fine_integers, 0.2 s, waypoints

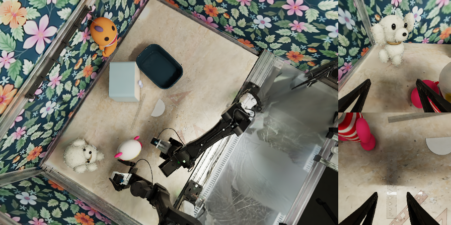R 235 123 70, 42 2 -91, 2 -100 -1, 58. L 385 342 101, 95 13 -29, 12 -99 -3, 92. Camera 255 56 1088, 5 -9 -99, -86 -51 0
23511,12340,6952,-30491,-252,-6739,5841,38471,34162,10117,-24454,-1231,-18054,9200

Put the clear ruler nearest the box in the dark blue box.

23177,12047,6447,-30800,-343,-6590,5726,38472,34163,10121,-24452,-1231,-18056,9200
